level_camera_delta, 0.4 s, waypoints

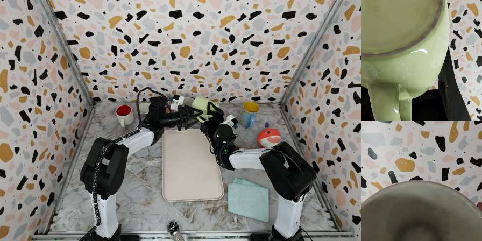R 126 650 601, -18 -9 98, -16 98 6, 81. L 81 631 553, 96 11 28, 14 -98 -10, 47. Camera 882, 1 77 64, 100 -1 0

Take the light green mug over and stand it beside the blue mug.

R521497509499498490459 L451506476502504505499
